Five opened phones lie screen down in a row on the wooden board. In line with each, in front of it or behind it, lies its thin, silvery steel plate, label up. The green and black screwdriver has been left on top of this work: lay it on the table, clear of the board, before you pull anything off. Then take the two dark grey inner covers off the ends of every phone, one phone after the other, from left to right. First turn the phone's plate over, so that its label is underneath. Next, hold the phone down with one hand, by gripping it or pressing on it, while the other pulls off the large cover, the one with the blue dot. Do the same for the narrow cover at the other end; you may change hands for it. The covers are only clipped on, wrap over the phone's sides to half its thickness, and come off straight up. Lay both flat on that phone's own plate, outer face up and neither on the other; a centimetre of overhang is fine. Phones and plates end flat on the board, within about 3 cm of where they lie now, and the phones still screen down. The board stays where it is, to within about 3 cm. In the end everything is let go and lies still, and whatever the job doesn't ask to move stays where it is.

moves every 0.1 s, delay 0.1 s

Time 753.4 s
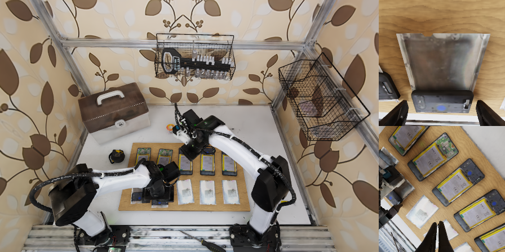C552 R498683349472595510568512573002 L468719313498600494600502503083

R475514498476495510500 L501474502502500499500
R474515496475495511500 L502467505503500498500
R473515496474496512500 L504468518512504496500
R472514495473496514500 L506472530519507494500
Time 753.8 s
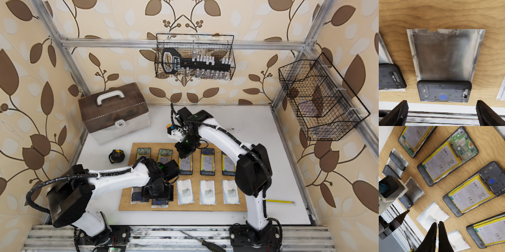C552 R490691351466593488564532570002 L467714313498600493600502503083

R472514496473497515500 L506474544529510494504
R472514497473498516500 L509472556536512493500
R472513497474499516500 L509475563540510493505
R472512498475500517500 L508479566540508495500
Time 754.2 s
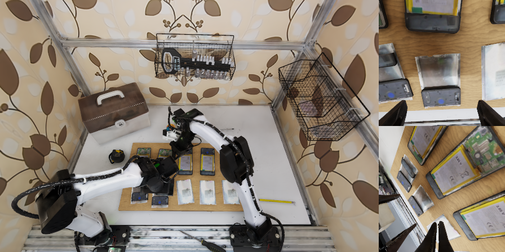C552 R482701353456583466559555560002 L468708322503599516600498493086

R473510498477501517500 L506487565537504496500
R474510499478501518500 L506490564535501497500
R478508500482501516500 L504498552528499497500
R480507501485501515500 L503505542523498497500
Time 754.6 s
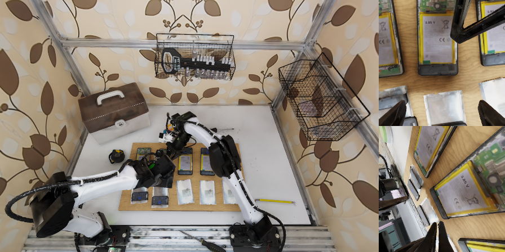C552 R473709355446569451551572547002 L467709336504590543599501488088

R488502500490501510500 L502507528515499498500
R493497500494501507500 L502504518510499498500
R497492499496501505500 L505495515508500497500
R498490499497500505500 L506491513507499496500
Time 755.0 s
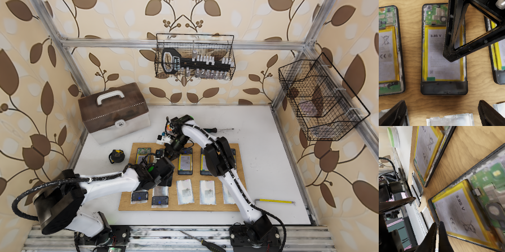C552 R470714356442562447547579540002 L466713341503586550599504488088

R499490499497500504500 L504492512506499497500
R499491499497500504500 L503492511506499498500
R499492499497500503500 L503493511506499498500
R500493498496500503500 L503493511506499498500
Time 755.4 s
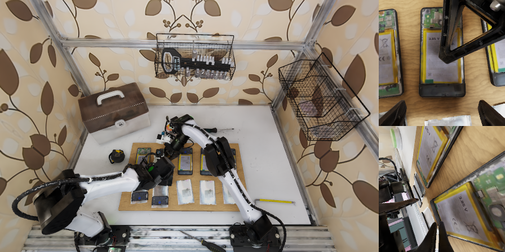C552 R469713356441561447545579541002 L466713342504586552599503488088

R501494498496500502500 L502494509505499498500
R501496498497500501500 L501495506503499499500
R501498498 L500497503
L500498501
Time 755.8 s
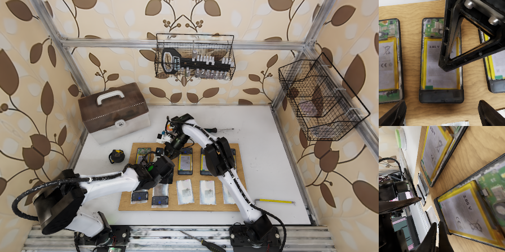C552 R469712356440558445544581538002 L467712344504583555599502489088

hold
hold
hold
R499502501501500500500 L503501504501500498500
R498504502 L505503507501500497500
